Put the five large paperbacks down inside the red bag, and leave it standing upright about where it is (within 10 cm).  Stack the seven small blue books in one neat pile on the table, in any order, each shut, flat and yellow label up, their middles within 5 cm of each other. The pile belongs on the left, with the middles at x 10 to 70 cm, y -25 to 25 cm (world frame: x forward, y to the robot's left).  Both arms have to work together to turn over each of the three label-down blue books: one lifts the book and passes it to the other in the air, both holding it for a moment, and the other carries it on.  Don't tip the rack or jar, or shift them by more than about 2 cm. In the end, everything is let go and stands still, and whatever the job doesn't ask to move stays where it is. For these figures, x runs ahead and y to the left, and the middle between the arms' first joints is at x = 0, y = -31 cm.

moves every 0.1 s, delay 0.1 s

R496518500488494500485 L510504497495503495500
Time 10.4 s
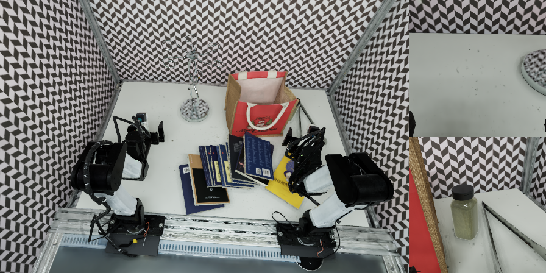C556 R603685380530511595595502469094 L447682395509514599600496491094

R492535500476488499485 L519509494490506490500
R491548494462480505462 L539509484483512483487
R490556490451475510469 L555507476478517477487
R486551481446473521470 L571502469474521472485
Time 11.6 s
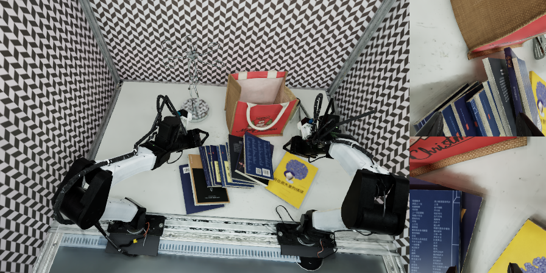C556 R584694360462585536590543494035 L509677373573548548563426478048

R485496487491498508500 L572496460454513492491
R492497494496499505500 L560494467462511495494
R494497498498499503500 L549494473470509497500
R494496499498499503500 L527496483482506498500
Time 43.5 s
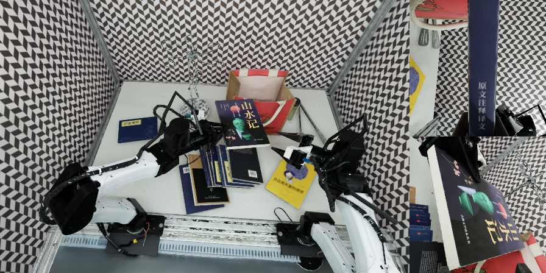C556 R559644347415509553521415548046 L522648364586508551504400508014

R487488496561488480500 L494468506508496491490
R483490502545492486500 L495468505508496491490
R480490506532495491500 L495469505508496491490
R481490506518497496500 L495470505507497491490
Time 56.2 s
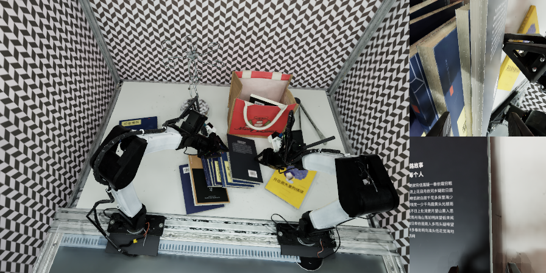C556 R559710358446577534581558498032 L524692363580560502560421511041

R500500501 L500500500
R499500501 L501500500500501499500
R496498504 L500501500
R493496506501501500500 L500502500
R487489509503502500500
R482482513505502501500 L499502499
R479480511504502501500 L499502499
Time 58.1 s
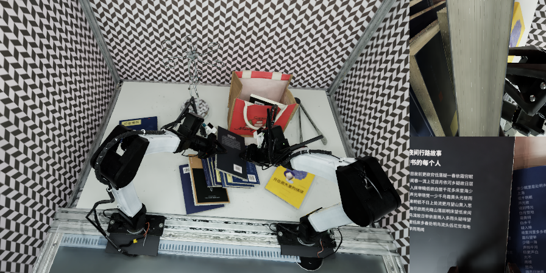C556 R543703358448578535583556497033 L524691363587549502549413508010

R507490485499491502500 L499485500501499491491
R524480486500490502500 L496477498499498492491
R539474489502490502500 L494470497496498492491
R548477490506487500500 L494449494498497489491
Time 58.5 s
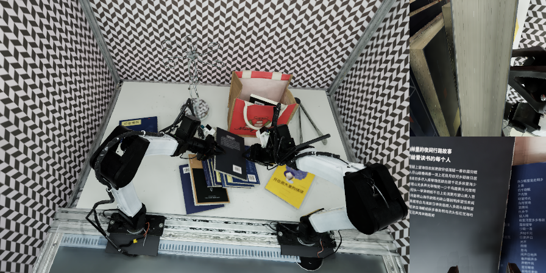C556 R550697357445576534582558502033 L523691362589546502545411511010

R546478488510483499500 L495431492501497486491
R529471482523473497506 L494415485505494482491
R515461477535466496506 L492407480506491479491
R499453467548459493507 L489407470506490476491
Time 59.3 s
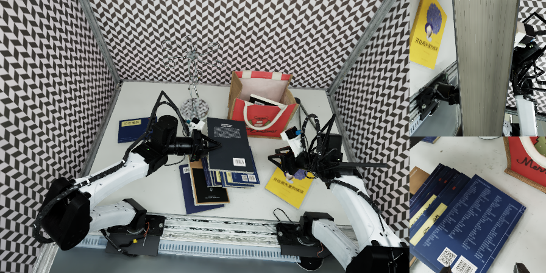C556 R565674346432550554567510574045 L516650349598514515513401508010

R483453471565464478500 L492432541509496482491
R479451480566467477500 L494443542509497485491
R477449487567471477500 L496454535508498488491
R475448493569474478500 L497463517508499491491
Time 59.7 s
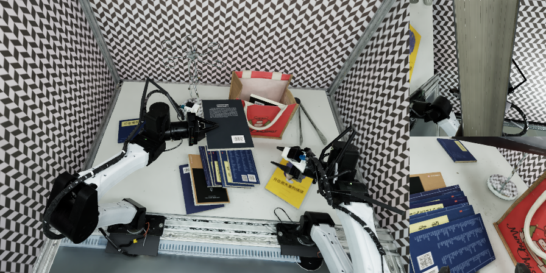C556 R561657341424528558537445575045 L514642363597505522503401510010

R473449497569475479500 L498466507508500492491
R474447500568480481500 L499466501509500493491
R476444501567485483500 L499467501510500493491
R474451504556489488500 L499468502509499494491
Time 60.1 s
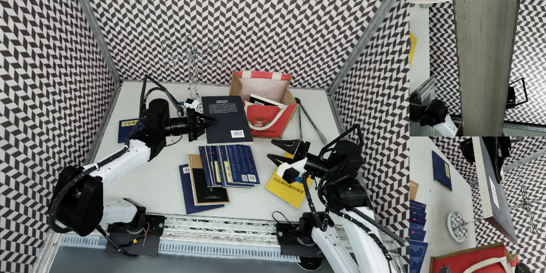C556 R552640341413506550509405529045 L514642364598504521502401511010

R474458508545493492500 L498468502509499494491
R476474511527497496500 L498469502509499494491
R479484513514500499500 L498469502509499494491
R487492510505501500500 L499472502508499495491
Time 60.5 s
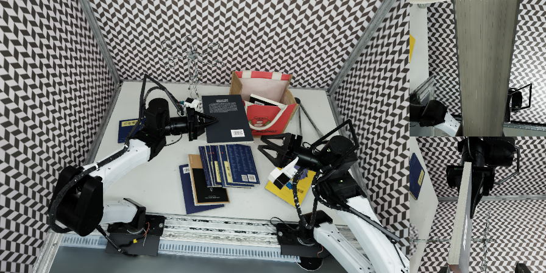C556 R543633341408498540502400499045 L514639365598502521500400508010

R493497508501502500500 L499479500506499496491
R498496507 L498488499504499498491
R499495505 L498495498
R499495504 L499498499
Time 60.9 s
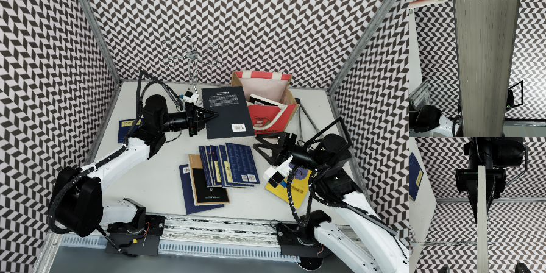C556 R541634342409498541502400499045 L513633365598497521497400503010

R499495504
R499495504 L500502501
R499495504 L500502501
R499495503 L500502501
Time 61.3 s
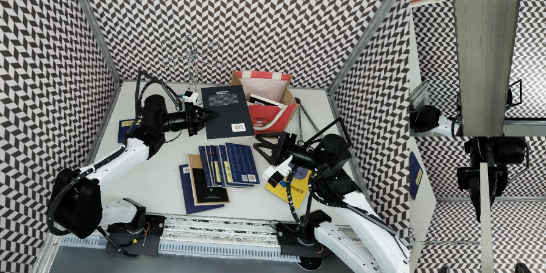C556 R541634343409498541502400499045 L513633364598497521496400502010

R499495502 L500502501
R500495501 L500502500
R500497500 L500502500
L500502500
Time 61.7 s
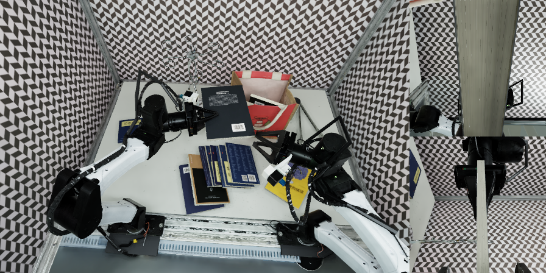C556 R541633343409497542502400498045 L513633364598497521496400502010

L500502500
L500502500
hold
hold
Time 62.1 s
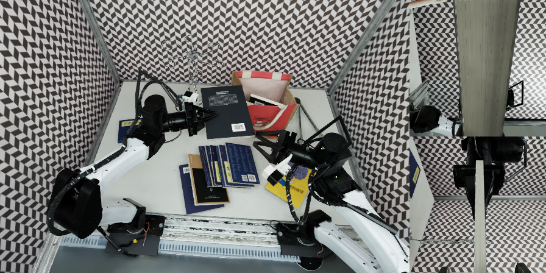C556 R541633343409497542502400498045 L513633365598497522497400503010

hold
hold
R499499503500502501500
R498498507501504501500
R492497511501506501500
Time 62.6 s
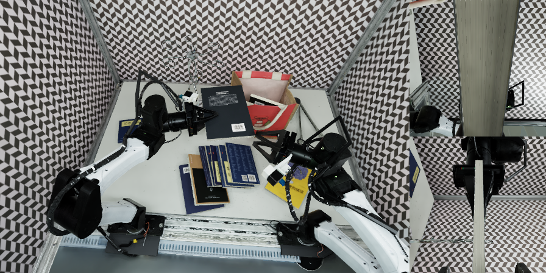C556 R540632343410497542502400497045 L513633365598497522497400502010

R488496514501508501500
R482496515501509502500
R480495516501510502500
R479495515501509502492
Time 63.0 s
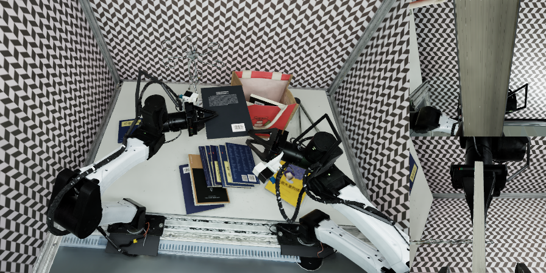C556 R534633346411497545502400498045 L513633365598497522497400502010

R480495514501509502492
R486495510501507502472
R491496507501505502476
R498494505502503502474
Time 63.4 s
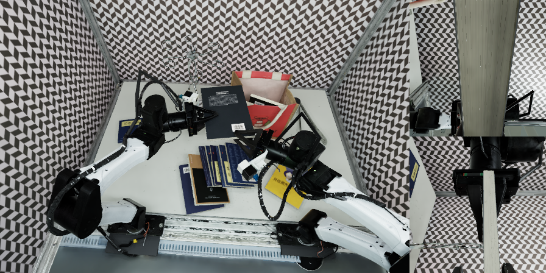C556 R527634348413499549501400499015 L513633365597498522497400502010

R499497502501501501485
R500498501500501501491 L500500500500501499514
R500499501500501500491
R500498501500501500491 L498504495498501500532
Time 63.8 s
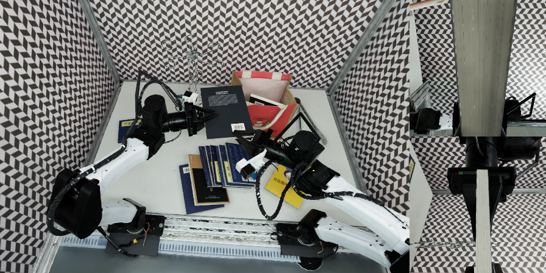C556 R526634349413499550501400500010 L513633365597497522496400501022

R501496501 L497511491495502502521
R500498500500500500490 L487514488495503503514
R500500498499499499490 L478517487495504504500
R507506497491497494490 L467527489494502506500
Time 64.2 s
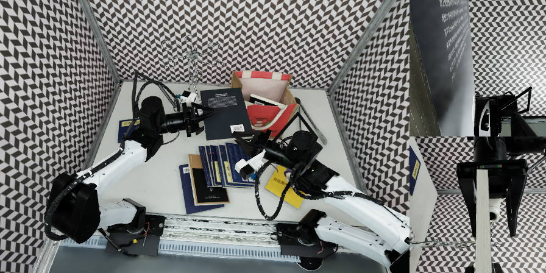C556 R526636349413501550500400502010 L509632362597496522496400499046

R513511495483494489490 L462535489492500508500
R529499495473493487490 L477553493490498516500
R541486493465493487490 L494568496487496523500
R548462492460493494490 L514589492484499532493
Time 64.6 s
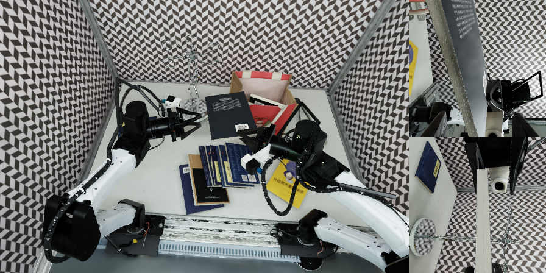C556 R535633352415520549489403522010 L500639361597505526505400500046

R548451490456492500490 L521602491484500540493
R548449493453493510490 L524601489487504544494
R545449495452495518490 L522594489491507546500
R543452502453499527490 L517572491494507537500
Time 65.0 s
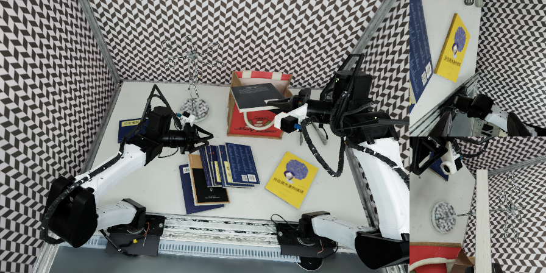C556 R555612362419535546495416554010 L512664357590540518539409509038

R540451510455503534490 L512555494495507529500
R535460526462504536490 L504535497495503518500
R531467541468505537490 L500521499495501510500
R519488541474502531490 L497515497495500506500
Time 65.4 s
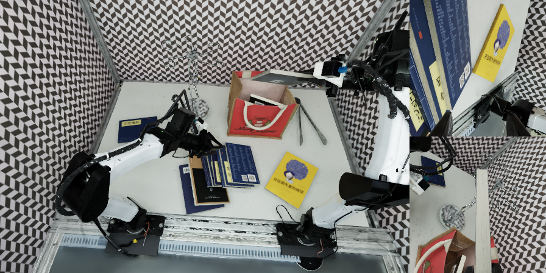C556 R571601375417529547521439576010 L517674357582556514556417507038

R510501537479501526490 L497513496494500505500
R502519524487500517490 L497513495494500505500
R499532514492499510490 L497513495494500505500
R497544512492500505490 L497513496494500505500
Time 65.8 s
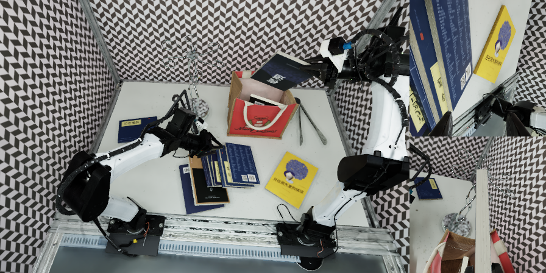C556 R575612388415526547535462585010 L517674357582556514556417507038

R494546513493500501490 L497513496494500505500
R491547516492501498490 L497512496495500505500
R489546518490502496490 L498510496496500504500
R489546520489503495490 L498505497498500502500
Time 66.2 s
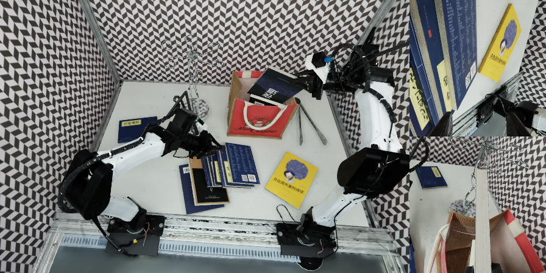C556 R574628393418534546536468588010 L516677356579560511559420511038

R490552523486503495490 L500502498
R490558522484503494490
R490560520483503493490
R489558515485503493490
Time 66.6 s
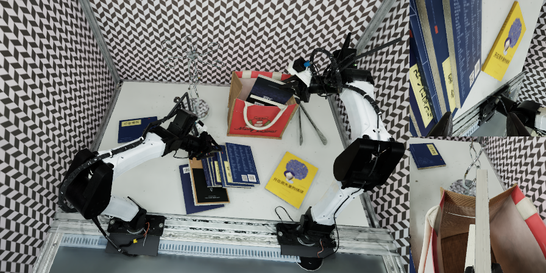C556 R571644400424548544537476590010 L516677356579560511559420511038

R489555511487502493490
R490546506490501496490
R492537505493500498490
R494523501496499500514
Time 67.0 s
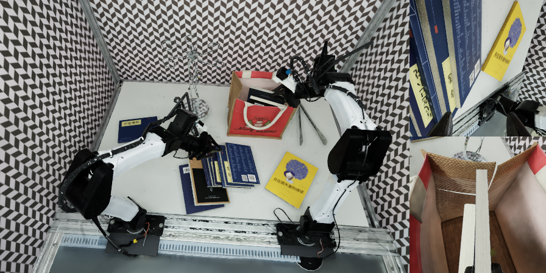C556 R569658404430558541537481591010 L516677356579560511559420511038

R495511500499498502511
R495506497499497503520
R496508493496497504511
R495510491494498504506
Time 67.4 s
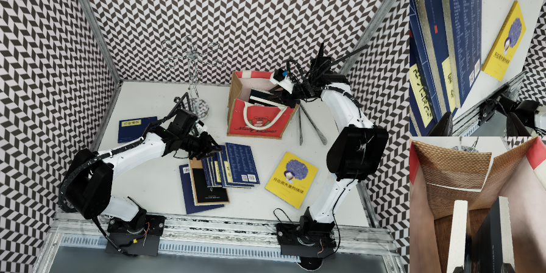C556 R568659406431558543536477590031 L516677356579560511559420511038

R495510490494498504500
R496510491494498504500
R496509491494498504500
R496509491494498503500
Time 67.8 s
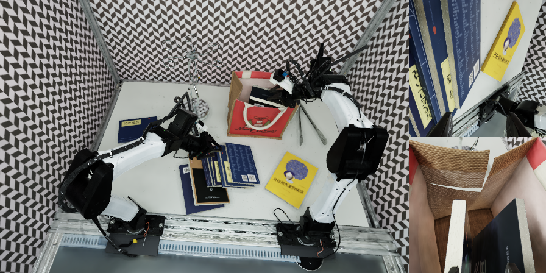C556 R568659406430558542536478591032 L516677356579560511559420511038

R496508492495498503500
R498507493495499502500
R498506495496499501500
R500504497497500501500
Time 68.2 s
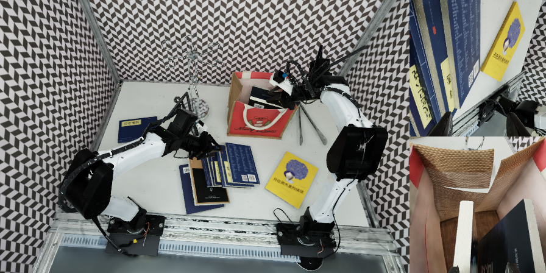C556 R567660404428557540535481592032 L516677356579560511559420511038

R500504498
R500504499
R501503501
R501501502
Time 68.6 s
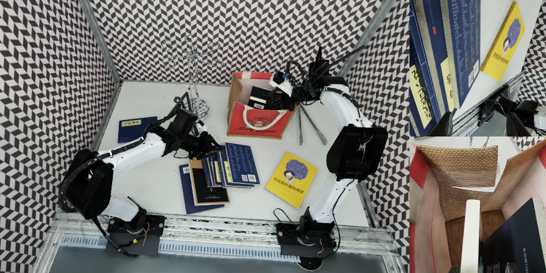C556 R567661403427557538535484592032 L516677356579560511559420511038

R501500502
R501500502
R501500502
R501500502
R501500502
R501500502
R501500502
R501500502
R501500502
R502489499499500502500 L502505501500499499500
R503479495498499506500 L504509503500498498500
R505455491499500510500 L507519504500499497500
R506435486500500515500 L511524506500499496500
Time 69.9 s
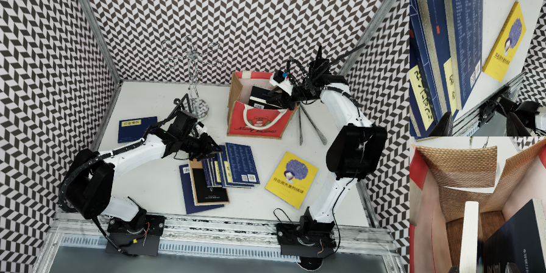C556 R567658403426556537536486592032 L516680356580559512558419512038

R505437477496504515500 L512531505
R502447468490506514500 L513532503499500498500
R494466449483511511500 L511522503
R489476436481514508500 L510514504501501499500
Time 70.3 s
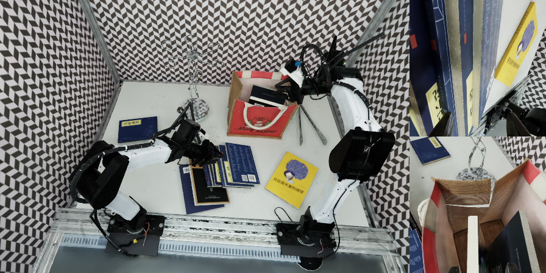C556 R569647398423551539543497590032 L519692355580560509558420515038

R485488421477518506500 L507505504
R485495418475521504500 L505501504502501500500
R484504421475522503500 L503500504
R487510427475524502500 L502500503
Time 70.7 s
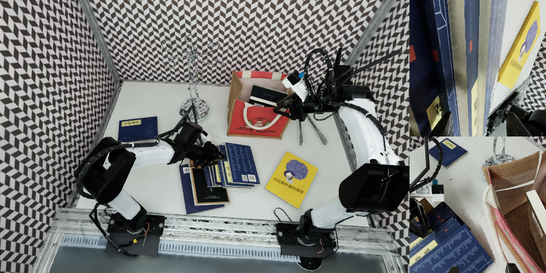C556 R564647370427558537558522579032 L520693355580559510558420513038

R493522447478525502500 L502500503
R498532465480526502500 L502500503
R505553492480527502500 L503500503
R509567511480528501500 L503499503
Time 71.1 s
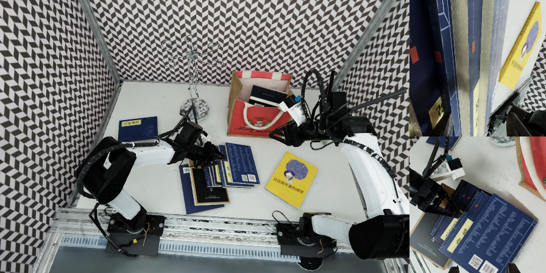C556 R561659352435567536573540556032 L520693356580560509558420514038

R512573522482528501500 L502497503
R513571525485528501500 L501497502
R510564525490525500500
R506560524494523500500
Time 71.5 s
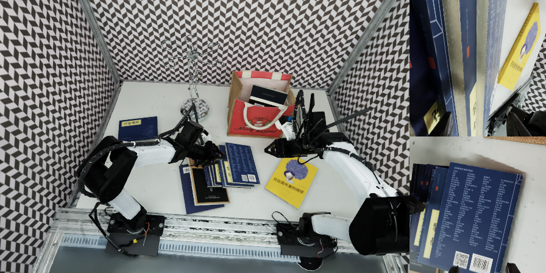C556 R564687353445578531583551521032 L521693356580559510558420512038

R499549520498516500500
R494541517501512500500
R490526515505507500500
R487517512506504500500
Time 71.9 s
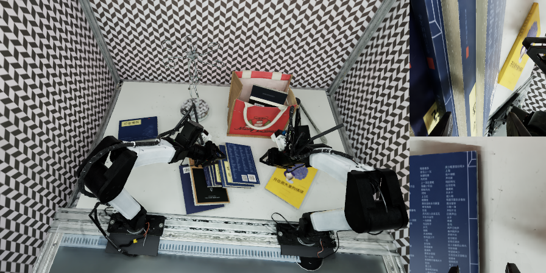C556 R562706353450582528586551504032 L521693356580559510558420512038

R486508510507502500500
R486504508506501500500
R487500507506501500500
R488499506505501500500
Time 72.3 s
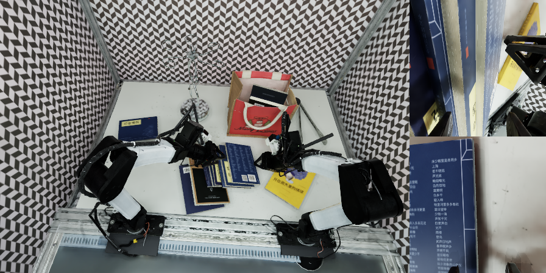C556 R558711353450582529586551505032 L521693356580559510558420512038

R491498505504501500500
R494497504504500500500
R497496504504500500500
R498496504504500500500
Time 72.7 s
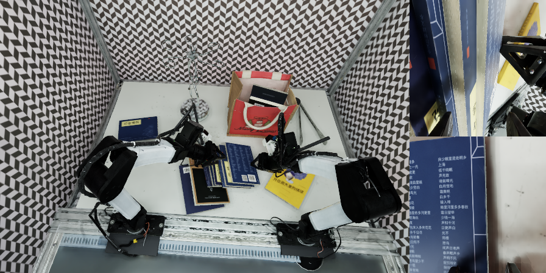C556 R556712353450581530586551504032 L521693356580559510558420512038

R498496504504500500500
R499496503503499499500
R499496503503499499500
R499496503503499500500
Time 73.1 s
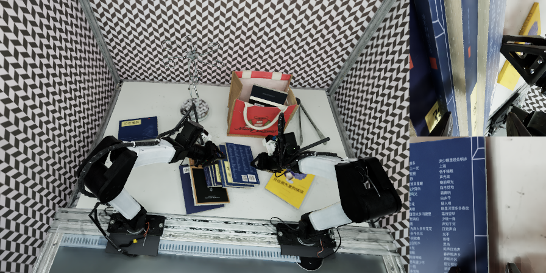C556 R556712353450581530586551505032 L520693356580560510558420512038

R499496503
R499496503
R500497502
R500497501
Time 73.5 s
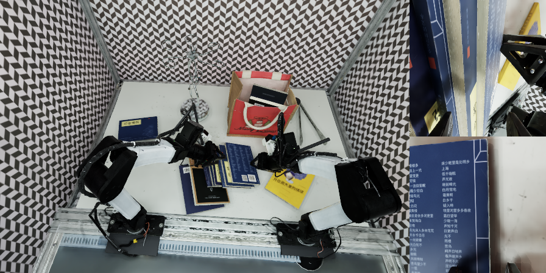C556 R556712354450581531586551506032 L520693356580560510558420512038

R500497501
R500498500
hold
hold
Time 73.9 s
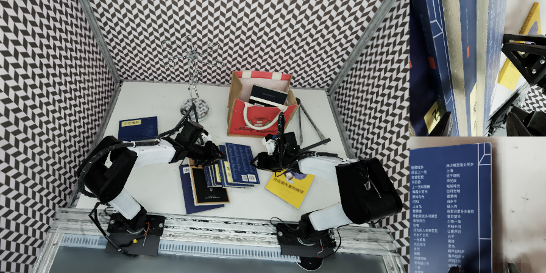C556 R555711354450580532586551507032 L520693356580560510558420512038

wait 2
R499500500 L500500500
R498499501 L501501500
R494496505501501500500 L500502500
R491492509502502500500 L500502500
R487488510503503501500 L500503500
R485484510503504502500 L500503500
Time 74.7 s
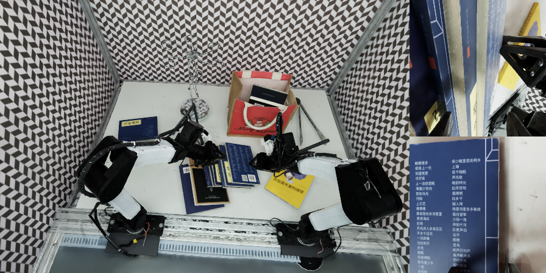C556 R553711354450581532586550507032 L520693356580560510558420512038

R480482507502504501500 L500503500
R476482503500503502500 L500503500
R473482503499503502500 L500503500
R473485502498503501500 L500503500
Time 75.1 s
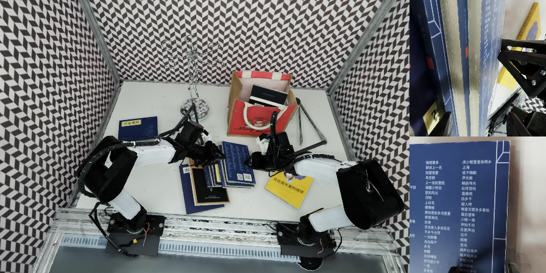C556 R547708353450580533586550508032 L521693356580559510558420512038

R472487501498503501500 L500503499
R470488501497503501500 L500504499
R474490500497502501500 L500502500499500499500
R476492500 L500498502500500497500
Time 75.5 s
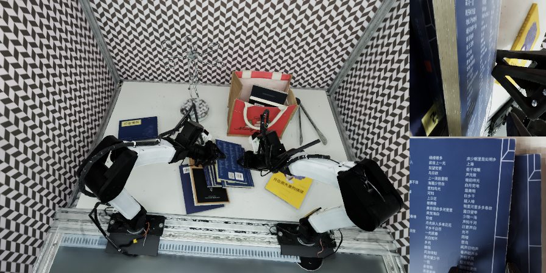C556 R539704352451581532587549507032 L521693357580559510558420512038

R482495500498501501500 L502494502501500493475
R486498500 L504491502502501489475
R488499499499498502500 L506488502503501486474
R488500498498497502500 L508486502503502484485
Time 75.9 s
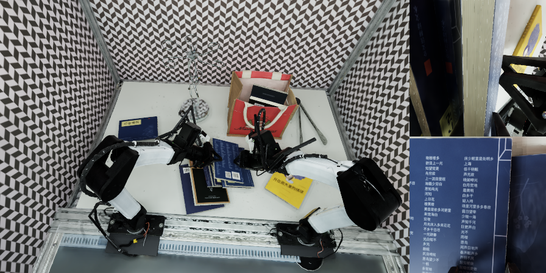C556 R538703352453582534588548505032 L520693357583554510553416510011

R494499492497495502500 L504487500501500487491
R500499485496492502500 L501489498501500490493
R513490483496491502500 L500483497500500490493
R527483483496492501500 L499478496499501490493
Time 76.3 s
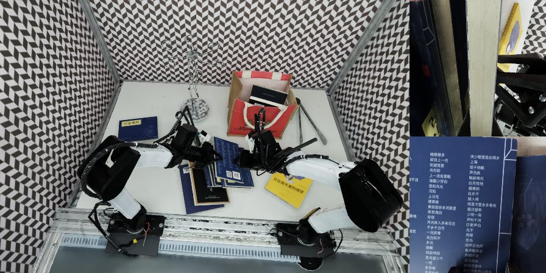C556 R537702350450581531586549509032 L520692356588547511546412510008

R546480496499500499500 L493466496499499489493
R557483504501505497500 L489455495499497489493
R546477509511518501511 L480436498505490485493
R529469510520528505511 L473424501510484482493
